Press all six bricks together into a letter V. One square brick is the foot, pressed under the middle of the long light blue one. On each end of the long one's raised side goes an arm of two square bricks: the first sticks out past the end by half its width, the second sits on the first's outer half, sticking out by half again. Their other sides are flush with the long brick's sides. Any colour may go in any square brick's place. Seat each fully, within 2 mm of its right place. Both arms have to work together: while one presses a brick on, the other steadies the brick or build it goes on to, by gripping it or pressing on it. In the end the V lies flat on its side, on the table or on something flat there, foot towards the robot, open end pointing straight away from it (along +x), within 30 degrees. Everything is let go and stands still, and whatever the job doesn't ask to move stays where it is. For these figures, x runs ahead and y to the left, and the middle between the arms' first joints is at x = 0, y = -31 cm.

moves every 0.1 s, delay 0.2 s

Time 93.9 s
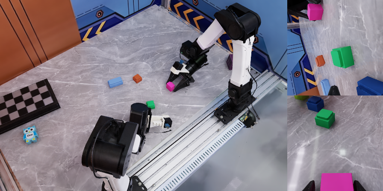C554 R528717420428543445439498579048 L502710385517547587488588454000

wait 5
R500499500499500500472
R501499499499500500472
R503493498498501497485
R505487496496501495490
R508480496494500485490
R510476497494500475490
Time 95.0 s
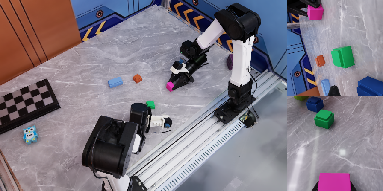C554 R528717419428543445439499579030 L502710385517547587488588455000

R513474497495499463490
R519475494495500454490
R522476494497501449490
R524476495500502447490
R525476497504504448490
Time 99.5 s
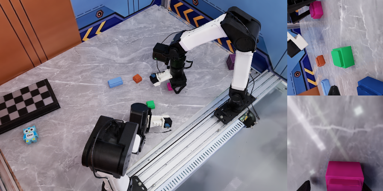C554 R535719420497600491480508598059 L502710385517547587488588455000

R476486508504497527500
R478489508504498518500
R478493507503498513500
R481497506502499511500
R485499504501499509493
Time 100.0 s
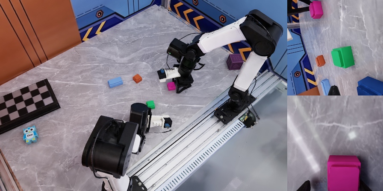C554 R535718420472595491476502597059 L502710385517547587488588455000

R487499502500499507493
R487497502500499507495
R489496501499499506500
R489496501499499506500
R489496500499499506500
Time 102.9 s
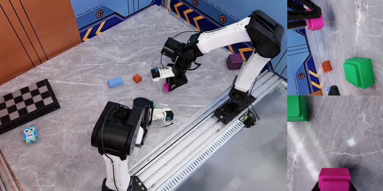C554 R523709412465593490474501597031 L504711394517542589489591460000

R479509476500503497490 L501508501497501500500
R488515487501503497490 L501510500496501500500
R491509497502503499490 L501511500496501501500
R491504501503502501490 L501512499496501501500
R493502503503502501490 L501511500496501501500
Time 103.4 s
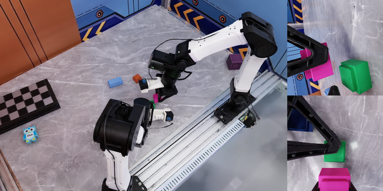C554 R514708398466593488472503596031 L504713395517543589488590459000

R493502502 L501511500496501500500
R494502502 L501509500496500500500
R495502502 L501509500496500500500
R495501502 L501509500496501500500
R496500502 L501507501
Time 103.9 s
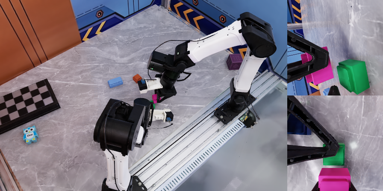C554 R513709398466593489474502596031 L504714394517544588488590458000

R496499501 L501504501
R497498500
R497498500
R498498500
hold
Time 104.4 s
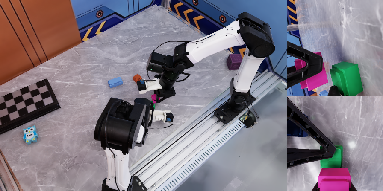C554 R512710398465593491474500597031 L504716394518547587487588455000

hold
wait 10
R501504496 L500502499
R501507492 L499505498499499501500
R500508492 L499506497498499501500
R500508495 L499505497
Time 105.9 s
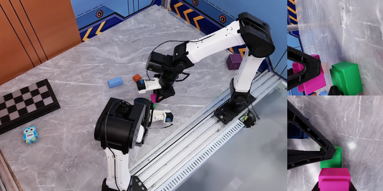C554 R511709398465593491474500597031 L504716394518547586487588455000

R500508499 L499505497
R501508500 L499505497
R502508500 L499505497
R502507500 L499505497
R503507500 L499505497
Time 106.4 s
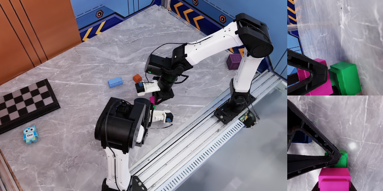C554 R510710396465593490474500596031 L504716394518547586488588454000

R504506500 L499505496
R504506500 L499505496
R504506500 L499505496
R504506500 L499505497
R504505500 L499504497
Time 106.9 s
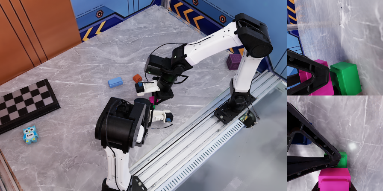C554 R510711396464593490474500597031 L504716394518547587488588455000

R502503500 L499504496
L499504496
L499504496
L500504497
L500504497
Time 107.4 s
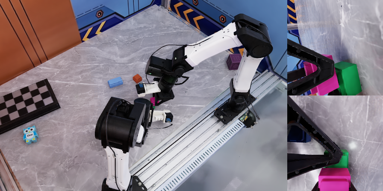C554 R511712396465593491474500597031 L504716394517547587488588455000

L500504497
R501502500 L500504497
R501503500500499499490 L500504497
R506508501500499497490 L500504498
R510512501501499496490 L500503498
R509511501501499496490 L500503498
R510511501501500496490 L500503498
R511510501500500494490 L500503498
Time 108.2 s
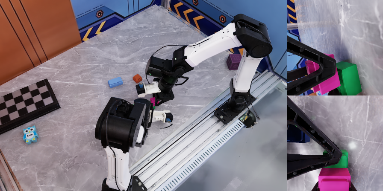C554 R510713396464593491474500597031 L504717394517547587488588455000

R512509500500499494490 L500503498
R512508500500499494490 L499503498
R512507500500499494490 L499503498
R511506500500500495490 L499502498
R510505500500500495490 L499502499
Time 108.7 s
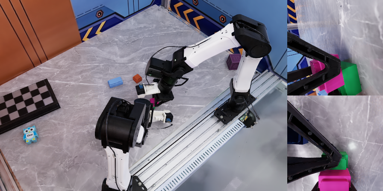C554 R510714396464593491474499597031 L504717394517547587488588455000

R509505500500500496490 L499502499
R509505500500500496490 L499502499
R509505500500500496490
R509505500500500496490
R509505500500500496490
R508505500500500496490
R508504500500500496490 L502487506506500498500
R508504500500500496490 L503472513512500496500
R508504500500500496490 L503473513512500496500
R508504500500500496490 L503475512511500497500
R508504500500500496490 L504475512511500497500
R508504500500500496490 L504475512511500497500
R508504500500500496490 L504475512511500497500
R508504500500500496490 L503475512511500497500
R508504500500500496490 L499473492505500498500
R508504500500500496490 L494472472499500500500
R508504500500500496490 L495474475
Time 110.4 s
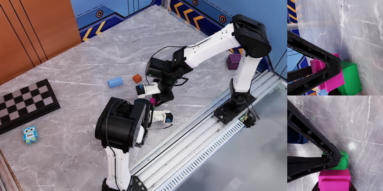C554 R510714396464593491473499596031 L504716394517546587488589455000

R508504500500500496490 L498480490
R508504500500500496490 L501494502
R508504500500500496490 L502497504
R508504500500500496490 L503492507503500499500
R508504500500500496490 L503489508505500498500
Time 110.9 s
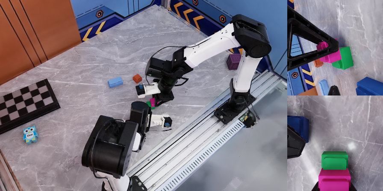C554 R510714396464593491473499596031 L501711385516550585487586451000

R508504500500500496490 L503488508505500498500
R508504500500500496490 L503488508505500498500
R508504500500500496490 L503488508505500498500
R508504500499500496490 L503490507504500499500
R508504500500501496490 L502492506503500499500
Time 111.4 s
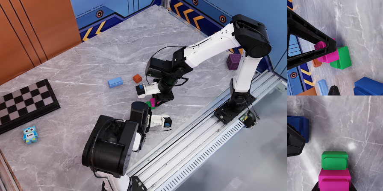C554 R510714396464593491473499596031 L501711385516550585487586451000

R508504499500500496490 L501496503
R508504499500500496490
R508504500499501496490
R508504500499501496490
R508504499500500496490
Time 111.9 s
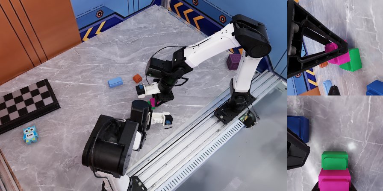C554 R510714396464593491473499596031 L502709387517547587488588454000

R508504499500500496490
R500498499499500500490 L489501498
R492492499499499504490 L479501497500502500500
R492493499499499503490 L458499497501498500500
R492493499499499503490 L443497495502494500500
R492493499499499503515 L438493494503492501500
R492493499499499504515 L438491496504492501500
R490492499499499505511 L437491498504492501500
R479486500500499510500 L435492501504491501500
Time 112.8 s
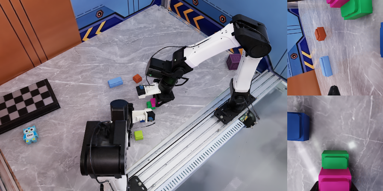C554 R513715396468594491473500596039 L480708389505546589496589454000

R475484500500499511500 L437490516504488502500
R476485500500500511500 L438488531504486502500
R475485501501500509500 L452488548504484502500
R477487501502500505500 L461489556503481502500
R483495501503501498500 L476493561502481501500
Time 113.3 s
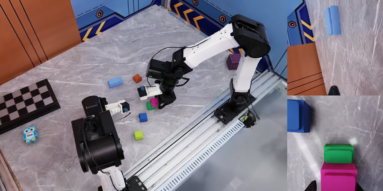C554 R513715396469595490473501596044 L453705395486542590504591458000

R491506500504501491500 L488496562501482500500
R502517499504501486500 L495503551499485499500
R509521500504501484500 L496508539498488499500
R511518500503502487500 L497512523497491499500
R509514500503502490500 L499513514496495499500
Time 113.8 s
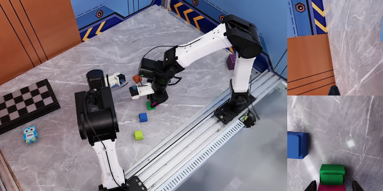C554 R506714396471595492471499596044 L447700423470535589509593466000

R507509500502502493500 L499511505496497499500
R505506501502502495500 L500509501497498499500
R504504502502502496500 L499507499497499499500
R504504502502501497500 L500507499
R503504501502501497500 L500507499
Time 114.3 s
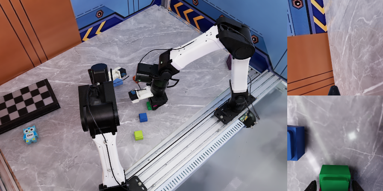C554 R507717395478597493471500596044 L446701429465536586511593465000

R503504501502501497500 L500507499
R503503501501501498500 L500506499
R502502501 L500505499
hold
hold
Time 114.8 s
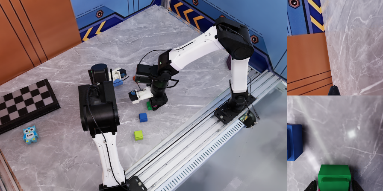C554 R508718396480598495472500596044 L446703428465539586512592463000

hold
hold
R502500500500500499476
R503500500500500499476
R504492500500500498487 L501499500
R504484499500499497490 L503500500501501500500
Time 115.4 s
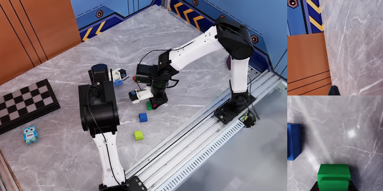C554 R508718396481598495472499596032 L446704428465539585512592463000

R495471509500496497490 L497502485501504500500
R483461518499494499490 L492504471502507500500
R472452530499491500490 L482506450502508501500
R470453539498490498490 L471498440504507502500
R468465544498489497490 L491486456507504504500
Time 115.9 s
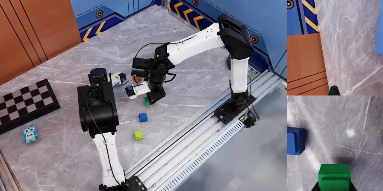C554 R503709399481598495470499595031 L445709423468542585513591460000

R465475545498488497490 L516483476509503505500
R465499545498488497490 L548486504507505504500
R463517545497488497490 L561491518505506503500
R472530537497490496490 L556491521505504502500
R477534530497492497490 L545494520504503501500
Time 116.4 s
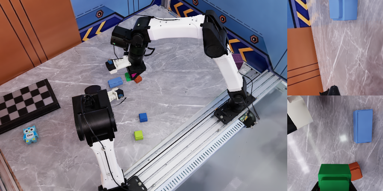C554 R483697420478597495463496593031 L448711409471542586510591459000

R490528516497495497490 L529498513503501501500
R494520507497496499490 L519500509502501500500
R498509501497497500490 L509498504
R497502499497498501490 L503496502
R497500500498498502490 L500495501
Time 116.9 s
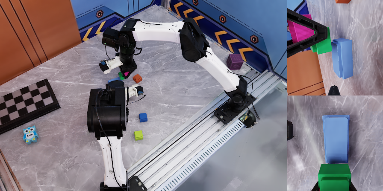C554 R476710431484598493459499591031 L466711416478540589506592460000

R498500500498499502490 L500496501
R499501499498499501490 L500496501
R499501499498499501490 L500495501
L500496501
L500497500
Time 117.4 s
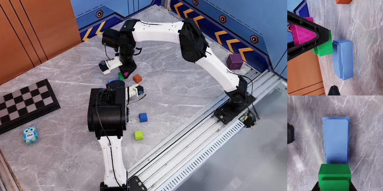C554 R475710431483598493458500591031 L466711416477540589507592461000

L501497500
hold
hold
hold
hold
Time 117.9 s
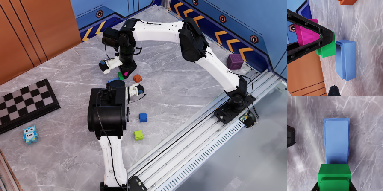C554 R475710431482598491458500591031 L467710417477538590507592462000

hold
L497498507501499500500
L495496514502498500500
L493496521503497500500
L492499523502497500500
L492506522501498500500
L493509521
L494513516
L494515511
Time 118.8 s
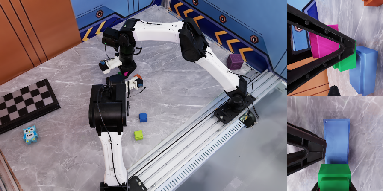C554 R475710431482598491458500591031 L465708425476534591507594467000

R500502501 L494516504497499500500
R499503502500499500490 L495515500496500500500
R499504501 L495512499497500500500
R498503501 L495512498496500500500
R497501501 L495513497496499500500
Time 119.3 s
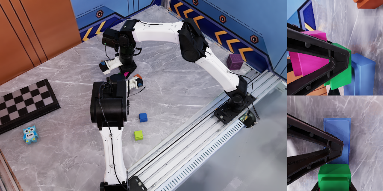C554 R475711431483598491457501590031 L465712427476535590507594465000

R497501501 L495513497496499500500
R497501500 L495513497496499500500
R497501500 L495513497496500500500
R498500500 L495512497496500500500
R498500500 L495512497496500500500
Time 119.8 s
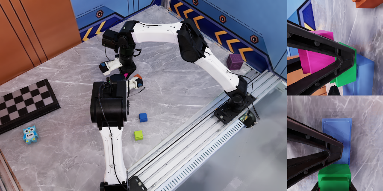C554 R475712431483598491457501590031 L465713427476536590507593465000

R498500500 L496511498496500500500
L498508498
L500504500
hold
hold
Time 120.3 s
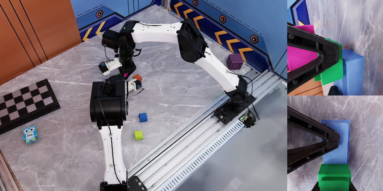C554 R475712431483598491457500590031 L464716426474539589508592462000

L501498502
L501498501
L500498501
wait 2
L500501500
L500504498499500500500
L500505498
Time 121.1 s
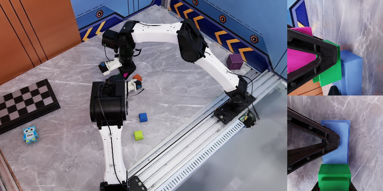C554 R474712431482598491457500590031 L464716426475539589507592461000

L500506497498500500500
L500506497
L500506497
R499501500 L500505497
R499503501 L500506497
R503509500500500498490 L500505497
R506515500500500496490 L500505498
R506515500500500496490 L500505498
R508514500500500496490 L500505498
R508513500500500495490 L500505498
R507510500500500496490 L500505498
R507510500500500496490 L500505498
R507510500500500496490 L500505498
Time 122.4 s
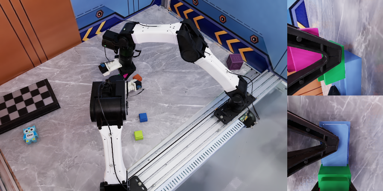C554 R474713431482598491457500590031 L464716426475539589507592461000

R507510499500500496490 L500505498
R507509500500500496490 L500504498
R501501500500500499490 L501486499506499501500
R495492500500500503490 L501469501514499501500
R495492500 L501469501513499501500
R495492500 L501471503512499501500
R496493500 L501471505511499501500
R496493500 L501471506510499501500
R496493500 L501472506510499501500
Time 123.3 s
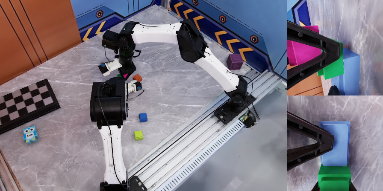C554 R474713431482598491457500590031 L464716425475537590507593463000

R496493500 L501471506510499501500
R496493500 L505477489500500499500
R496493500 L508484471489501498500
R495482499500499503490 L501481469484501492500
R495472499500499504490 L492481476482501486500
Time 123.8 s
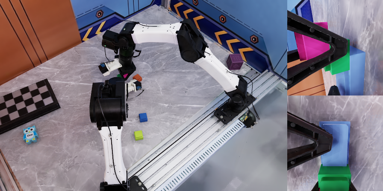C554 R474713431482598491457500590031 L464713423475536590507593464000

R511471498500497504490 L477492475476497477500
R526472498500494505490 L463501470471493471500
R549466496500491504490 L458503467470490467540
R559454498501490506490 L461504464470489466540
R558451499503490508490 L466504463471488465538
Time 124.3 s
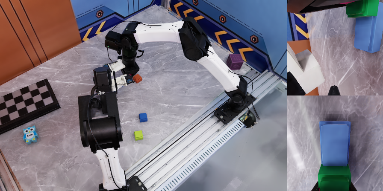C554 R481713429486598488453504588031 L453703415478557579525582449007

R555452496503489510490 L469503463472486464514
R549468485504490511490 L471504473472483463507
R546484475503490510490 L473508482471481462500
R537500464503491510490 L492509500471479462500
R526509459503491510490 L511507512471478462500
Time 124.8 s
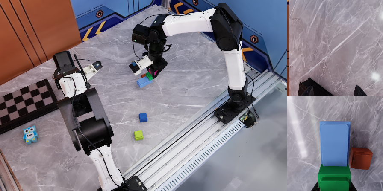C554 R510704425488598486445505583031 L431695409487580558561553441052

R512507462503491510490 L525510513474481466500
R502502470503493510490 L533515510477484470500
R492497487503497510490 L531522500480489477500
R489496497502500509490 L522524499485493483500
R490496502502501507490 L516519494489496488500
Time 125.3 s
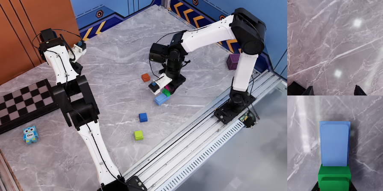C554 R526712409491598485434506575031 L427695422503592539585518451052

R493496502501502505490 L514512492492498491500
R495495501501502504490 L513506492494499493500
R495494501501502504490 L511503494496499494500
R495494501501502504490 L510503496497500494500
R495494501501502504490 L510504496497500494500
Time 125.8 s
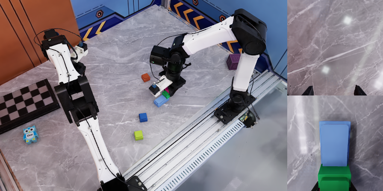C554 R525713408489598485434503575031 L429699422508595531589507454052

R495494501501502504490 L509504497497500495500
R495494501501502504490 L507504498498500497500
R495494501501501504490 L504503498
R495494501501501503490 L502501499
R496494501
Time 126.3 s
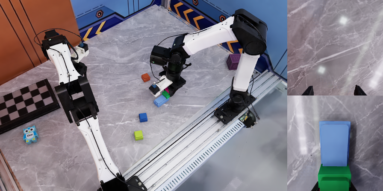C554 R525713408488598485434503575031 L431700422512595529589502455052

R498495501
R498496500
R499497500
L499498501
L498497501
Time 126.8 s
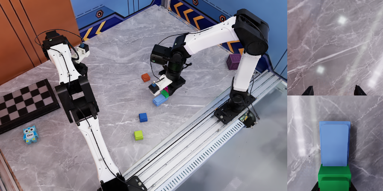C554 R524712409485598486435501576031 L432701421513595528589501455052

L498496502
L498497501
R499498500 L499497501
R498498501 L499497501
R498498501 L499497500
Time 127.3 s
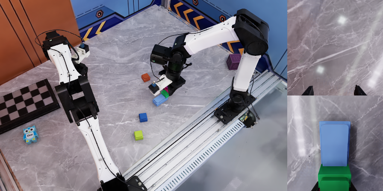C554 R524712409485598486435501576031 L432701421513595528589501455052

R498499501 L499497500
L499497500
L499497500
L499497500
L499497500
L500497500
R501500500 L500497500
R501499500 L500497500
R501499500500500499518 L499497500
R501499500500500499518 L499497500
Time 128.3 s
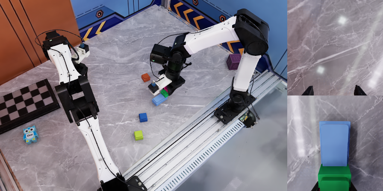C554 R523712409484598487435500576031 L432701421513595528589501455052

R501499500500500500513 L500497500
R502501500 L500497500
R503501500 L500498500
R502501500 L499498500
R506492499499500498500 L499498500
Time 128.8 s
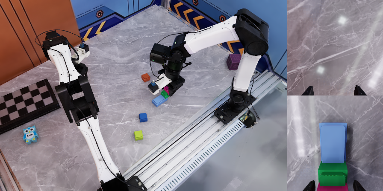C554 R523711409484598487435500576048 L432701421513595528589501455052

R510482499498500496500 L498499501500499500500
R510469502500501496500 L509502502498493501500
R508461505502503496500 L520505504497488501500
R503461500512507493500 L541510505494479501500
R500465495521512488500 L556512509493472501500
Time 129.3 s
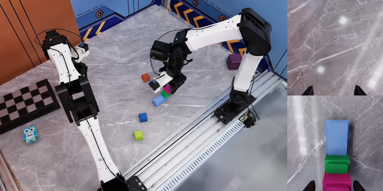C554 R524705409486598486435501576048 L432700421512595528590502457052

R491466482534514489460 L563511512494467502516
R485466476543516492460 L563511514495465503516
R478482470546516501472 L559511512498463503509
R473496469547515510494 L556512510499461504500
R473514471544513520500 L555512509501461503500
